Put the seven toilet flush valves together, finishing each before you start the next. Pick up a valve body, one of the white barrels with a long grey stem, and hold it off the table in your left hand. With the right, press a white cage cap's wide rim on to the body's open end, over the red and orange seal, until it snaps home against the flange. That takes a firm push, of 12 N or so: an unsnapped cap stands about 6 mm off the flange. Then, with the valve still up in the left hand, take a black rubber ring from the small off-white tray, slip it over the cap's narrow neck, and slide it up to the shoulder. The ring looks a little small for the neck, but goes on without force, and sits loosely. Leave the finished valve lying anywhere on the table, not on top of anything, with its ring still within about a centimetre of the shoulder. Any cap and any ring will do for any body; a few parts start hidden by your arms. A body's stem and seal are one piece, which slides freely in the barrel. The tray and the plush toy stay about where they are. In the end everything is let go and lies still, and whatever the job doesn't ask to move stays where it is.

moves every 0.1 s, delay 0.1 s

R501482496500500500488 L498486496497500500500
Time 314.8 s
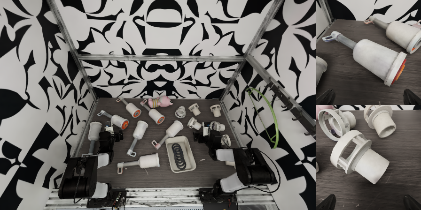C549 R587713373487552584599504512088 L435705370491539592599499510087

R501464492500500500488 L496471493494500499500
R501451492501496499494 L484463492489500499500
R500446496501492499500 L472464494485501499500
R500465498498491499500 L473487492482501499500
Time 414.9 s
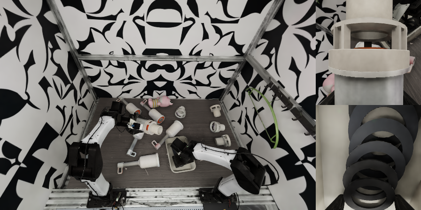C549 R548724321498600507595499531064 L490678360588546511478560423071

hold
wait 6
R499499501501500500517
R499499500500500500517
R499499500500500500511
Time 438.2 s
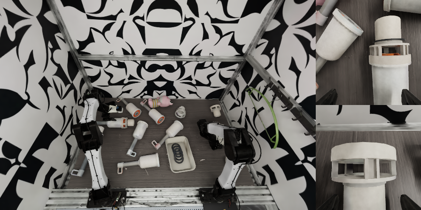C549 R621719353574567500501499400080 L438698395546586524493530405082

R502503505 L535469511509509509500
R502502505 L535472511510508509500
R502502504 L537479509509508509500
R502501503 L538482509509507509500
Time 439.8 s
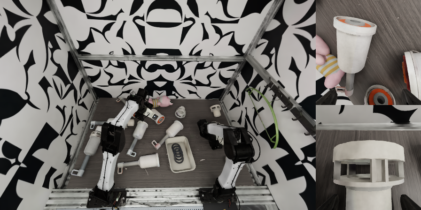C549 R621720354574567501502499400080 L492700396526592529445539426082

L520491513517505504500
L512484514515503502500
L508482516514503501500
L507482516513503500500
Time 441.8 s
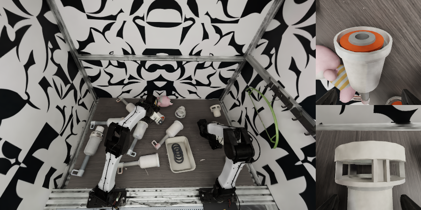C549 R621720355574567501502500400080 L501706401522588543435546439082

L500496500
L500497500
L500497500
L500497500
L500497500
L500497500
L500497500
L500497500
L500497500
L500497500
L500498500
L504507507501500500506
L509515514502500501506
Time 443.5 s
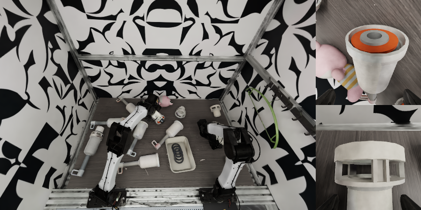C549 R621720355574567501502499400080 L504706404522586546434548442087

L506533512
L504526510
L504522509
L504521509
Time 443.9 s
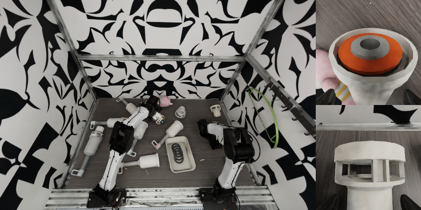C549 R621720355574567501502499400080 L505712406521587545434547441087

L505523509
L504525508
L504527507
L503525505
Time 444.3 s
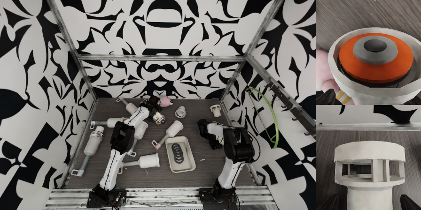C549 R621720355574567501502499400080 L506714408521586546434548442087

L503521504
L502518503
L502517503
L502518503
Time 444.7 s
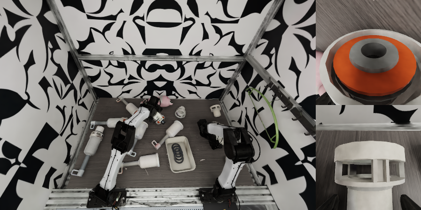C549 R621720355574567501502499400080 L506715409521586546434547442087

L502517503
L501516502
L500511501
L500504501
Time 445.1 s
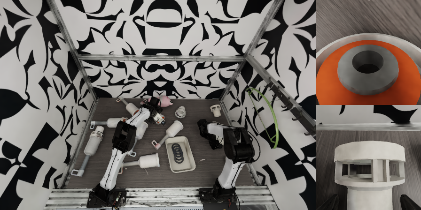C549 R621720355574567501502499400080 L506719409521587545434546441087

L500498501
L500498501
hold
hold
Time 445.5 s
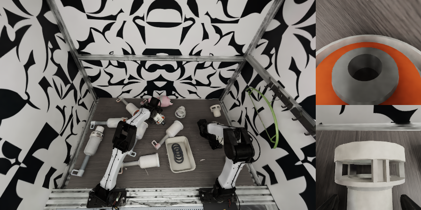C549 R621720355574567501502499400080 L507720409521587545434546441087

L500499500500500500471
L500499500500500500471
L500499500500500500483
L500499500500500500487
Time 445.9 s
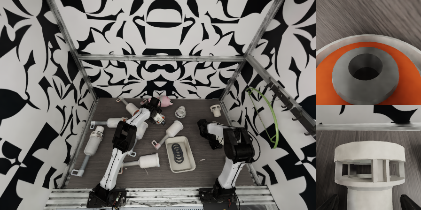C549 R621720355574567501502499400080 L507720409521587545434547441071

L500499500500500500487
L500499500500500500487
L496481498
L492463495
L491443487
L491426479
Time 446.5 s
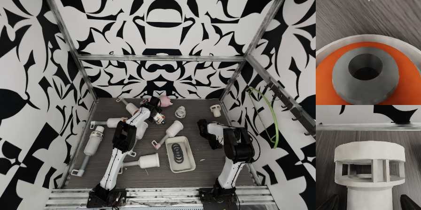C549 R621720355574567501502499400080 L506718409520588544434545440071

L491415467
L493426474504501498490
L493430467504501498490
L492447458499495499490
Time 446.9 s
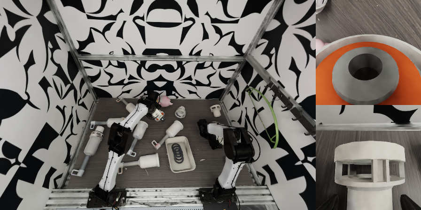C549 R621720355574567501502499400080 L504698403521586546434547441071

L490459447494489501490
L488463446493483500490
L485465448493478499490
L483474462494481499490
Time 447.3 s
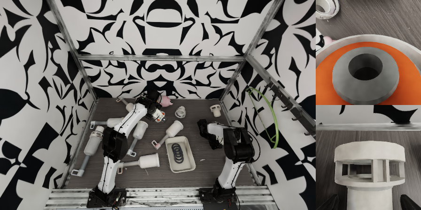C549 R621720355574567501502499400080 L504686390517588544440545434071

L480479463494480500490
L476483460493478500490
L479485465494481500490
L478482461495480500490
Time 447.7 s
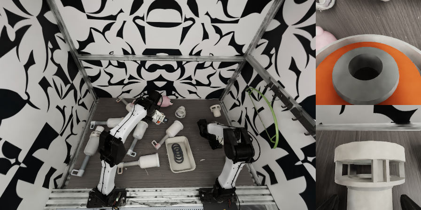C549 R621720355574567501502499400080 L500681381509591540454540421071

L477482458495479499490
L478487464496482500490
L474489462495480500490
L471492461495478500490
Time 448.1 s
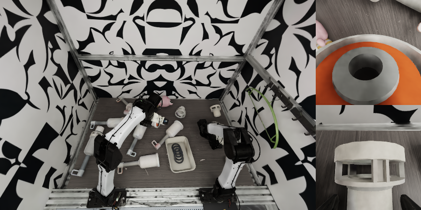C549 R621720355574567501502499400080 L496678371503593537469536412071

L474495466495482500490
L471496465495481500490
L469498464495479499490
L472499469495483500490
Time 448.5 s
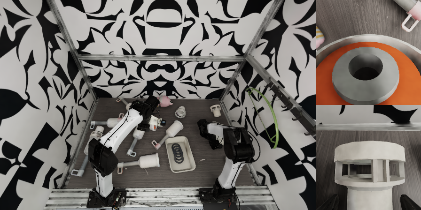C549 R621720355574567501502499400080 L490678362497595531486531406071

L469501468495481500490
L465503470495479500490
L467505473495482500490
L464506475495481500490
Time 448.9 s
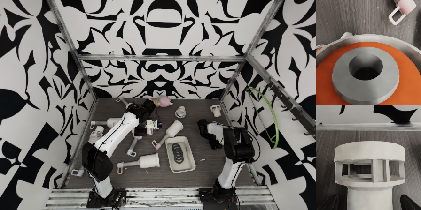C549 R621720355574567501502499400080 L483680354492597524503525403071

L462509475495479500490
L468508478495483500490
L466510479495482500490
L466512479495480499490
